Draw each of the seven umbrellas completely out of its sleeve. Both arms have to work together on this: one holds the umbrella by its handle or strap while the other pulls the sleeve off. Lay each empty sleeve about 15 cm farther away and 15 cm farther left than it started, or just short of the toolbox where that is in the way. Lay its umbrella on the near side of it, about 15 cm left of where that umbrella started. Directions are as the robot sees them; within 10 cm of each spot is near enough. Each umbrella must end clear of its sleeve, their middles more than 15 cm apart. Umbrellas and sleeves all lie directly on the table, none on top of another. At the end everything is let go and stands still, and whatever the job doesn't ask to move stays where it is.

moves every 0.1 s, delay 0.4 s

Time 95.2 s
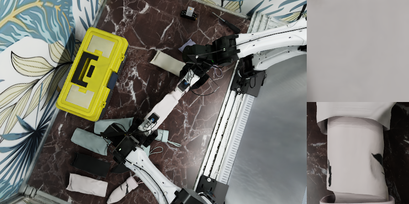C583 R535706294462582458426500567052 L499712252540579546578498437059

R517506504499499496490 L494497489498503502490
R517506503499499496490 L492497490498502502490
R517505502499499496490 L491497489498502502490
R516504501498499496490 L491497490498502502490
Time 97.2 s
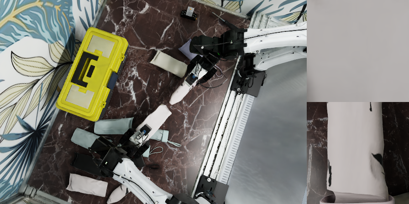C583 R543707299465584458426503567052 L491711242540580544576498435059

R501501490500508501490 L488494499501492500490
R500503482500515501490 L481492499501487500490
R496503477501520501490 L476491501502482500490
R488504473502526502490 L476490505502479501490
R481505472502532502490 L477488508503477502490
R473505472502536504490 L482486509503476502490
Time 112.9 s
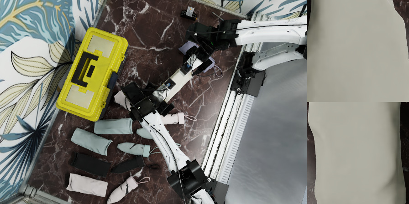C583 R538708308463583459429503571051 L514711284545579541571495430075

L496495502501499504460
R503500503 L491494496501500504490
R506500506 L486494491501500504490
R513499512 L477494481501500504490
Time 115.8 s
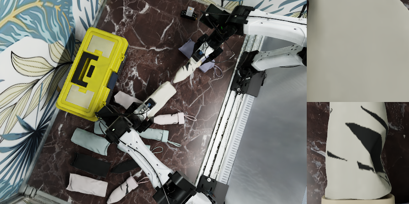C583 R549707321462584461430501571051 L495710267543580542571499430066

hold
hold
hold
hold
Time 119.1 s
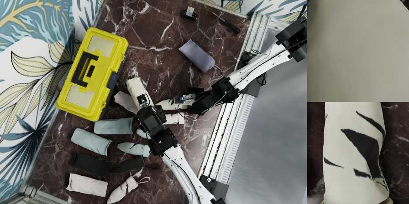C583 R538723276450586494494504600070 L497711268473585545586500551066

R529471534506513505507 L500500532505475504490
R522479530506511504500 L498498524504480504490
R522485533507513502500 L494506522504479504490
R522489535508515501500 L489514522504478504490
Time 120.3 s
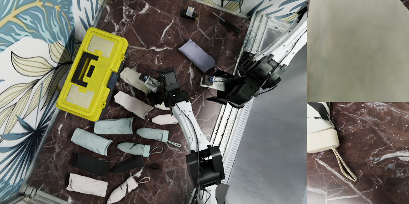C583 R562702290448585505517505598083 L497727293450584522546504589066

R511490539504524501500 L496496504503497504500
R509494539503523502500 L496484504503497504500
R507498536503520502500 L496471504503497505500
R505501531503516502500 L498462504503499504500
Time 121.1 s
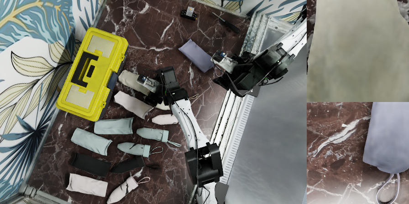C583 R570700307460589523557504582083 L496724293447582521541504591086

R500500514505503502500 L502457506506504504508
R499500513505503502500 L503461505505505504508
R498500513505503502500 L504464505505506503505
R498500513505502502500 L504465506505506503500
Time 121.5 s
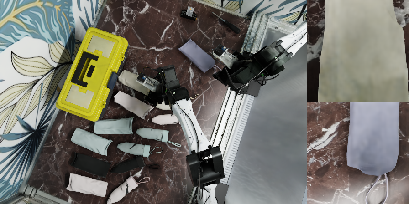C583 R571702311464590526563503577083 L496720292447583520542505590086

R498499513505502503500 L505466506505506502500
R498500513505502503500 L506466506505507502500
R498499511505502503500 L505468506506506502500
R498498510505501503500 L504469507506504502500
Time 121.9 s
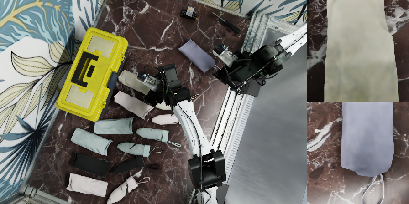C583 R571703312466590526565503576083 L496716292447582522546506589093

R497497509505501503500 L504472506506503502500
R498497509505501503500 L503475506506502501500
R498497510506501502500 L503475506506502501500
R498497510506501502500 L503475506506502502500
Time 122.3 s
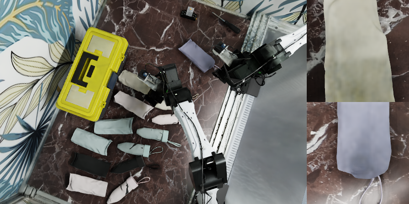C583 R572704313466590527567503575083 L497713292448582524549506587093

R498496509506501502500 L502477505506501502500
R498497508505500502500 L501483504505501501500
R499497506504500502500 L500493503
R500498504 L499502502
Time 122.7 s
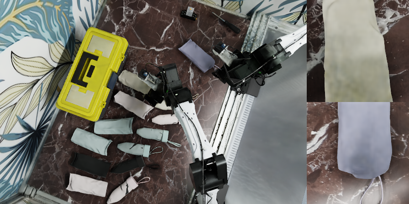C583 R571704313466590527567503574083 L497712293448582525550505586093

R500499503 L499506500
L499506500
L499506499
L499506499
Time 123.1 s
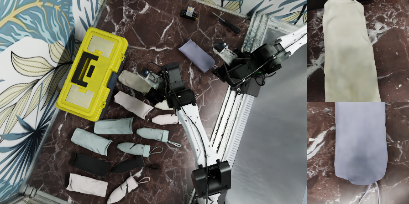C583 R571703315464588530567502574083 L498706294447580530551502586093

L499506498
L500506499
L500506499
L501506499
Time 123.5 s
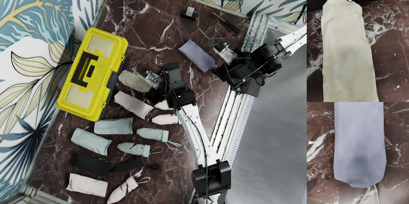C583 R571703315463588531567501574083 L498705295447579530551501586093

L500506499
R494505499 L501505499498501500500
R487509500 L502505499499502500500
R483522503 L503505499499505500500
R480532504 L503503500499506500500
R483527500497497502500 L502497502500506500500
R483528495496496503500 L502491504502506501500
R482531491496495505500 L503490503503507501500
R486533492496497504500 L503489502503507501500
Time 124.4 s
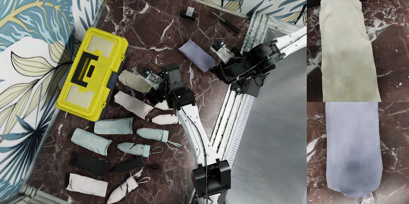C583 R569709319468588535569497572083 L499709293449581530554503584093

R489528494496498504500 L504484503504509501500
R488519495495499506500 L503477505505511502500
R489511496495499506500 L503473505506513502500
R492505496496498505500 L503472505507514502500
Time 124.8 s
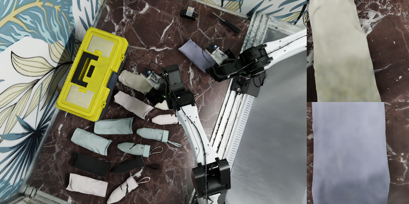C583 R569721320469588535568494573083 L500712293452582531559505580093

R491500495496498505500 L502473505507515502500
R492499494496498504500 L502475505506516502500
R493499494497499503500 L503475506506517502500
R494500494497499502500 L505475506506518501500
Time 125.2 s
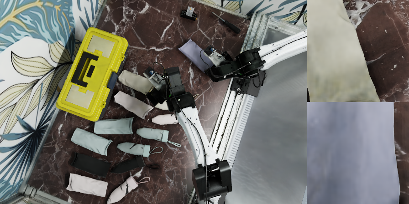C583 R569726321468588535568496573083 L503712294456582536568504573093

R494500494497499502460 L506475506506519501500
R494499494497499502460 L506474506507520501500
R495499495497499502460 L507473506507521501500
R497500496498499501460 L508473506507522501500
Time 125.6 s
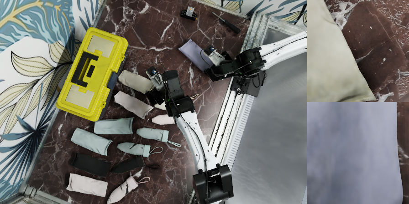C583 R568726321466588534567498574083 L504711294463582543579503561093

R497499497498500501460 L508472506507523501500
R498499497499499501460 L509473506507523501500
R498497498 L510473505506524501500
R499495499 L511474505506524501500
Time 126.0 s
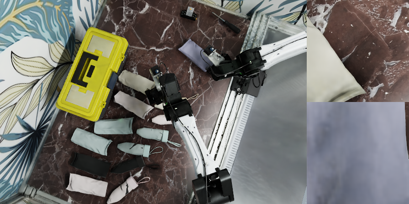C583 R567726320465588532567500574051 L506710295473582550589502545093

R494482500499496500490 L512472505505524501500
R490470502499491500490 L512470505505524501500
R486462505500484500490 L512467505505525501500
R483459509502479502490 L512468505505525500500
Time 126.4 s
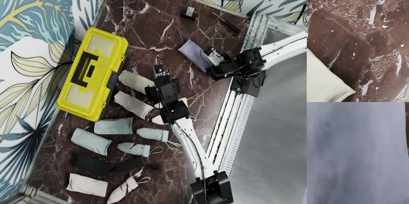C583 R567726320464588532567500574051 L509709296485582556597501525093

R486465510503474501490 L513472504504525499500
R487469509503470500490 L514476503502525499500
R489473508503467500490 L516481502501525499500
R490474506503465501490 L517487500499524498500
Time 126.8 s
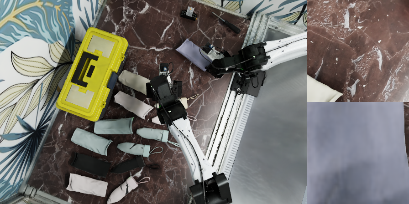C583 R564718321461589525560503580051 L512704297498581559600501503093

R491476503503464503490 L518489497498524498500
R493477501502463504490 L517487496497523498500
R494479499502463505490 L518485495497522498500
R494480498501463505490 L518484494498522497500
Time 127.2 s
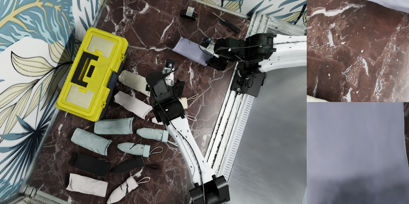C583 R563712326460590516541502591051 L515698299510579560598502480093

R494482497501462506490 L520486491497521497500
R494485496500463505490 L521488490497520497500
R494486496500463506490 L521490489497519497500
R493487495500463507490 L521491489497518496500
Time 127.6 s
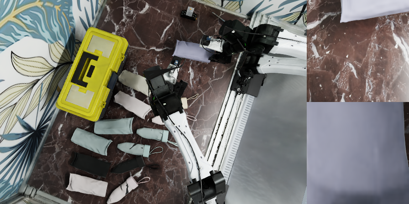C583 R564709328457590507518502598051 L518694300520580556593503463093

R493488495500464507490 L519494489498517495500
R494490495499465507490 L517497490499516495500
R493491495499467507490 L514504491500515494500
R494493496498469507490 L510509494501514493500
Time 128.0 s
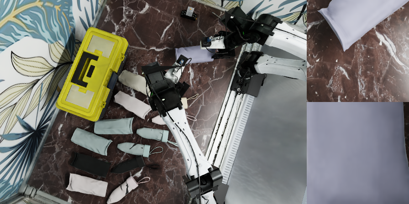C583 R565708330460591490484503599051 L521690299529582550584503446093

R494493495498474507490 L506511497502512493500
R495492495497479506490 L503510498503509493500
R494491494497484506490 L500506498504507494500
R495491493496488505490 L500501498504505494500
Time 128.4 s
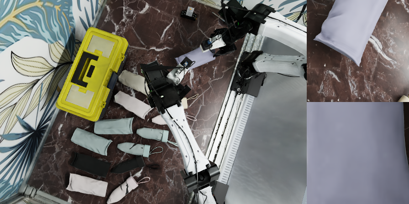C583 R564709331464591479456503590051 L525692297537581544575501434093

R496492493496490505490 L502504498503505494500
R497492493495492504490 L502506499502504493500
R496492493495493503490 L502509499501504493500
R496492492494494503490 L501509499501503493500
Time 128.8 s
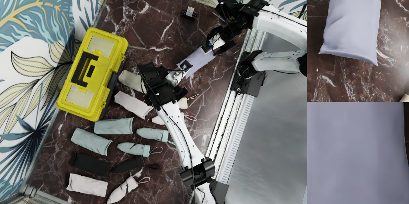C583 R563710333466591474440501580051 L524696297542580543571501429093

R497492492494496503490 L501505498501502494500
R497491491494497503490 L502501498501501495500
R497490491494498503490 L503499498501501495500
R497490491494499503490 L504497498501501495500
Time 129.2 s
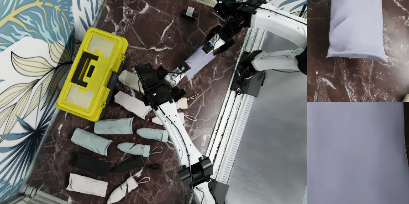C583 R563710333468591473435500576051 L523698297545578543568501427093

R498491491493500502490 L504496499501501495500
R498492492494500502490 L504496498501501495500
R499495494495500501490 L503497498500500496500
R500497496 L501498498500500497500
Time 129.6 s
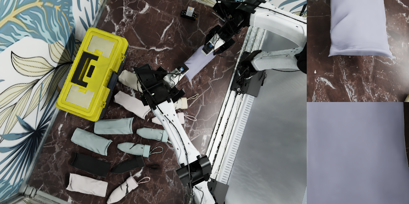C583 R563710333468590472432499574051 L523699297546578543568501427093

R500499498 L501499499
hold
hold
hold
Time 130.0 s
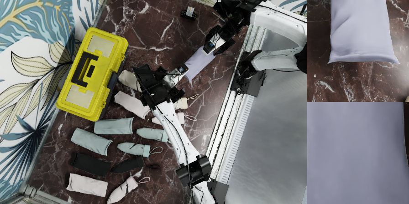C583 R562708331467588467432502574051 L524698297548576544567500426093

hold
hold
hold
hold
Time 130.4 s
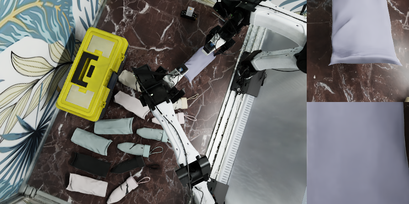C583 R562708331466588466432503574051 L524698297549575544567499426093

L507501511500499500500
L515501521500498500500
L525503529
L535504533501497501500
L530503527501497502500
L521506522502496503500
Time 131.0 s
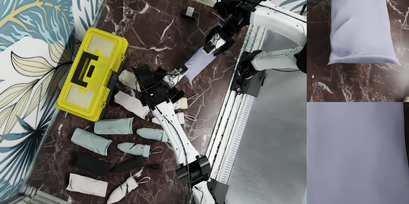C583 R562708331467588466432503574051 L524699298549575544568498427093

L511513518501496503500
L503520513500496503500
L501521512501497503500
L501525510501497503500
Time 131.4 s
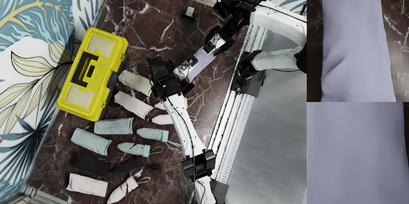C583 R562708331467588466432503574051 L537700306551574543567497426093

L503528509501498503500
L504524509502498504500
L504518509503499504500
L502510508503499504460
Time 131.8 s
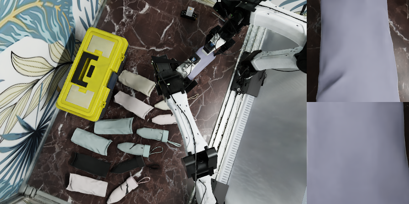C583 R562708331466588466432502574051 L537705307550575544569495428093

L500502507503499504460
L499499505503499504460
L498498503502499503460
L497497502502499503460
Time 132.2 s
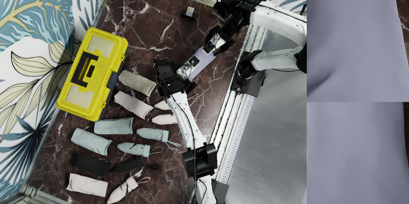C583 R562708331466588466432502574051 L539712307550575543570495428078

L497496500501499503460
R504500502 L491496495501499503490
R507500505 L486496489501499503490
R512499509 L476496479501499503490
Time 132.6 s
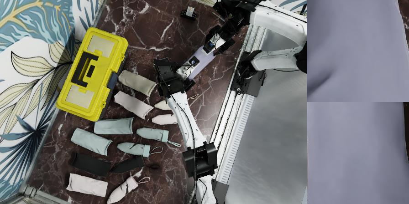C583 R562708331466588467432502574051 L538713308550575544570496428076

R515498512 L465494471501499504490
R512497512 L466492473501499505490
R512497511 L468490474502499505490
R512498507 L473490476501500505490
R513498505 L476490476501501505490
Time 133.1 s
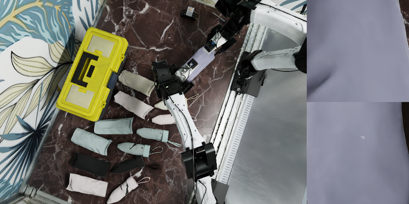C583 R565709334467588467434503575051 L535715304551574544570495428076

R512498504 L479489480501501505490
R510498500 L485488484502501505490
R509499498 L488487487502501505490
R509500496498498498490 L490484490503501505490
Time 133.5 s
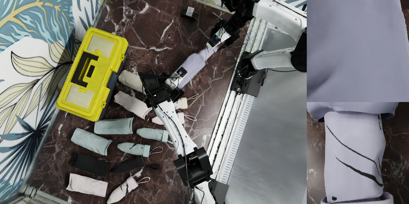C583 R568708339465588469434501575051 L526715297550574545571495429076

R509500497498499498490 L490482492503501505490
R509500497498499498490 L490482492504500505490
R509500498497499498490 L490482492503500504490
R509500498497499498490 L490482492503500504490
